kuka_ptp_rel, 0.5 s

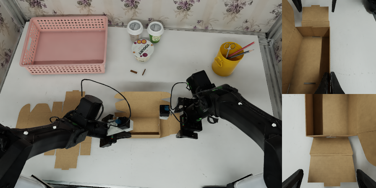R joints 20 93 54 -45 -22 -65, 245 -138 57, -2 40 -92, 100 -2 -3, 87. L joints -31 93 31 6 45 44, 207 44 44, -1 -82 -58, -100 0 1, 2. Camera -24 -2 842, 44 0 -90, -1 -100 0

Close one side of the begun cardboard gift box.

R: PTP_REL {A1 -18.22, A2 3.28, A3 -7.72, A4 3.94, A5 -21.07, A6 -19.89}
R: GRIP(87.2)
L: PTP_REL {A1 -0.12, A2 0.18, A3 0.07, A4 0.03, A5 -0.14, A6 0.12}
L: GRIP(0.0)
